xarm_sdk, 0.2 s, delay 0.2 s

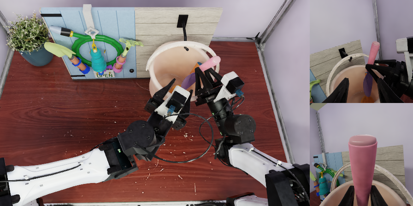R 371 -183 306, 84 41 35, 47 -88 -11, 23. L 286 -107 344, 84 -53 10, -50 -84 -19, 46. Camera -7 -7 861, 44 -6 -90, -2 -100 5
right.set_servo_cartesian([371.2, -183.5, 305.5, -18.2, -68.5, -134.8])
right.set_gripper_position(226)
left.set_servo_cartesian([286.4, -107.1, 343.7, -63.0, -77.5, -148.4])
left.set_gripper_position(449)

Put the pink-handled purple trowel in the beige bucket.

right.set_servo_cartesian([371.2, -184.5, 305.7, -18.3, -68.5, -134.8])
right.set_gripper_position(462)
left.set_servo_cartesian([261.4, 9.3, 295.9, -117.6, -83.6, -90.9])
left.set_gripper_position(458)
